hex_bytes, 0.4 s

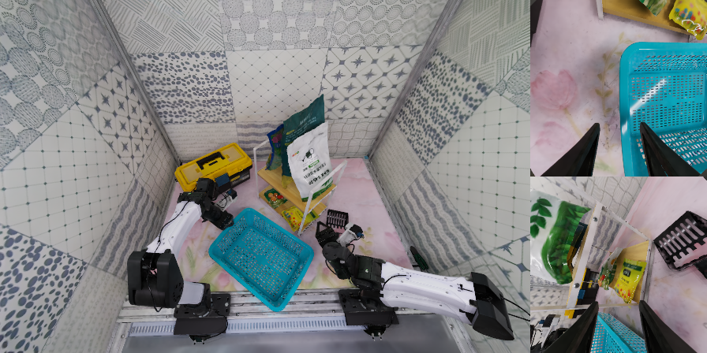R 214 735 335, -13 36 92, 52 82 -25, 53. L -169 759 387, 32 93 19, 77 -14 -62, 55. Camera 894, -1 78 63, 100 1 0

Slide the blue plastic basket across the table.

8008008008008008006D6808801809800800800675
